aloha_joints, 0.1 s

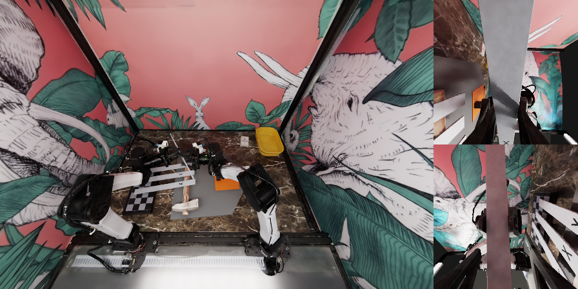R joints 37 119 71 46 -54 91, 346 118 197, 0 100 -4, -6 -4 -100, 70. L joints -2 96 39 56 59 -90, 386 145 201, 47 -88 -1, 3 1 100, 30. Camera -43 -67 796, 64 1 -77, 3 -100 1
[-0.027, 1.683, 0.679, 0.979, 1.028, -1.567, 0.33, 0.640, 2.078, 1.238, 0.794, -0.949, 1.590, 0.77]

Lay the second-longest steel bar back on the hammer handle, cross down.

[-0.027, 1.684, 0.676, 0.975, 1.016, -1.569, 0.00, 0.643, 2.079, 1.246, 0.828, -0.934, 1.588, 0.77]
